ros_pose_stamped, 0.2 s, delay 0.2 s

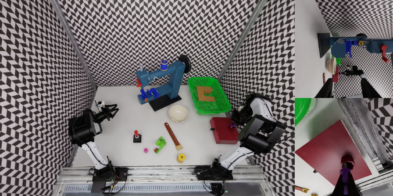R 259 -483 129, -2 0 -100, -54 -84 1, 7. L 385 298 154, 60 -80 0, -1 0 100, 45. Camera -120 72 884, 63 1 -78, -1 -100 -2
right_pose: {position: {x: 0.2593, y: -0.4834, z: 0.1294}, orientation: {x: 0.959, y: -0.284, z: -0.011, w: 0.001}}
right_gripper: {position: 0.0071}
left_pose: {position: {x: 0.3851, y: 0.2976, z: 0.1537}, orientation: {x: 0.671, y: 0.223, z: 0.228, w: 0.669}}
left_gripper: {position: 0.0445}

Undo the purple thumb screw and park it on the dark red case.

right_pose: {position: {x: 0.2599, y: -0.4842, z: 0.1157}, orientation: {x: 0.958, y: -0.286, z: -0.009, w: 0.002}}
right_gripper: {position: 0.0000}
left_pose: {position: {x: 0.3850, y: 0.2975, z: 0.1539}, orientation: {x: 0.671, y: 0.222, z: 0.228, w: 0.669}}
left_gripper: {position: 0.0448}
